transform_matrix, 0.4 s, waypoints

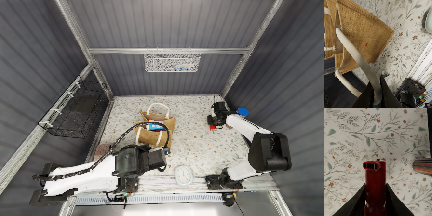R 371 -325 94, 40 -13 -91, -12 -99 9, 35. L 130 130 214, 56 -9 -82, -81 -25 -53, 10. Camera -51 61 796, 63 -1 -78, -2 -100 0
right matrix: 0.908 -0.118 0.403 0.371 -0.069 -0.989 -0.134 -0.325 0.414 0.094 -0.905 0.094; gripper: 0.035
left matrix: 0.156 -0.812 0.562 0.130 -0.964 -0.248 -0.091 0.130 0.213 -0.528 -0.822 0.214; gripper: 0.010

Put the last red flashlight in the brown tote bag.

right matrix: 0.793 0.197 0.577 0.335 0.138 -0.980 0.144 -0.190 0.593 -0.035 -0.804 0.193; gripper: 0.000
left matrix: 0.152 -0.806 0.572 0.132 -0.963 -0.251 -0.098 0.128 0.223 -0.536 -0.814 0.216; gripper: 0.000
